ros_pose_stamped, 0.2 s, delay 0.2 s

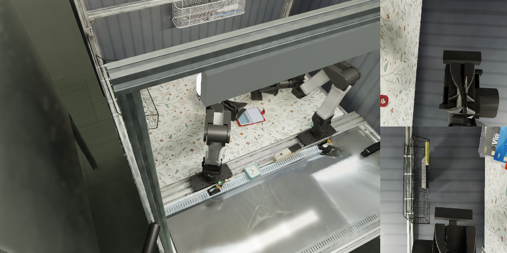R 251 -92 181, 32 95 -1, -2 -1 -100, 0. L 205 29 163, 41 -91 -8, 8 -5 100, 36. Camera -483 624 1173, 55 -24 -80, -40 -91 0
right_pose: {position: {x: 0.2507, y: -0.0916, z: 0.1812}, orientation: {x: -0.702, y: 0.121, z: -0.107, w: 0.694}}
right_gripper: {position: 0.0000}
left_pose: {position: {x: 0.2052, y: 0.0290, z: 0.1625}, orientation: {x: 0.714, y: 0.173, z: 0.127, w: 0.666}}
left_gripper: {position: 0.0358}

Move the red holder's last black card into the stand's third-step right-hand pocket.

right_pose: {position: {x: 0.2507, y: -0.0916, z: 0.1812}, orientation: {x: -0.702, y: 0.122, z: -0.106, w: 0.694}}
left_pose: {position: {x: 0.2045, y: 0.0263, z: 0.1780}, orientation: {x: 0.700, y: 0.147, z: 0.139, w: 0.684}}
left_gripper: {position: 0.0363}
